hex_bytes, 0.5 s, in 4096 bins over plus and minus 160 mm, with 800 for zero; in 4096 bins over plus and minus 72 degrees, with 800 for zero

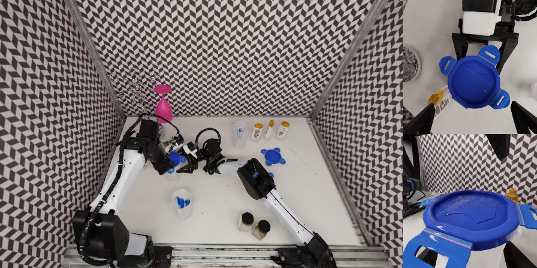R -129 792 471, -91 -8 -41, -41 -3 91, 74. L -160 696 441, 20 89 40, 56 23 -80, 93. Camera 887, -1 78 63, 100 2 0

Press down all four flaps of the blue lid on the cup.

8007FB8018008008004697F17E37F27E880A995000
